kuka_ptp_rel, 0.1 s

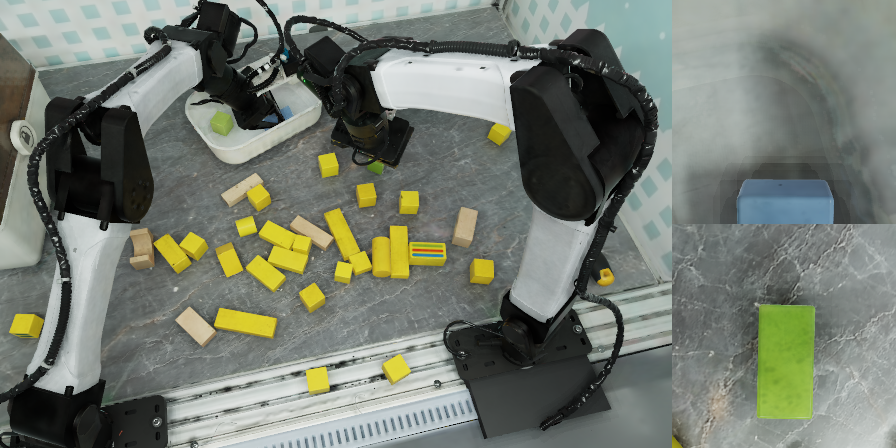R joints 32 104 74 -51 22 67, 343 -169 89, 33 -26 -91, -61 -79 0, 67. L joints -26 151 134 -51 28 49, 492 -20 31, 9 -56 -83, -99 -17 1, 27. Camera -117 -3 701, 47 -10 -88, -21 -98 0

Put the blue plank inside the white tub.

R: PTP_REL {A1 -0.30, A2 0.09, A3 -0.33, A4 0.77, A5 -0.12, A6 -0.48}
R: GRIP(66.3)
L: PTP_REL {A1 -0.02, A2 0.12, A3 -0.18, A4 0.21, A5 -0.06, A6 -0.01}
L: GRIP(0.0)
